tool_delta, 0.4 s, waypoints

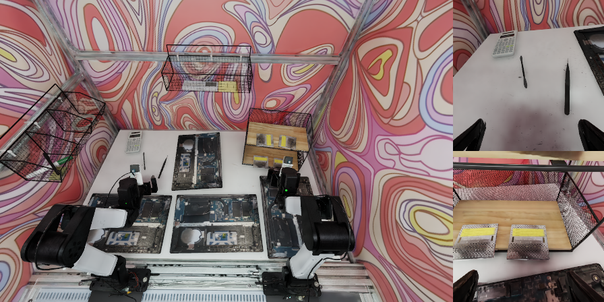R 265 769 512, 17 44 88, 98 -1 -18, 94. L -381 767 472, -18 39 90, 98 13 14, 94. Camera 846, 0 77 64, 100 -1 0

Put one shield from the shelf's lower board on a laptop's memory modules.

R478504539501486500500
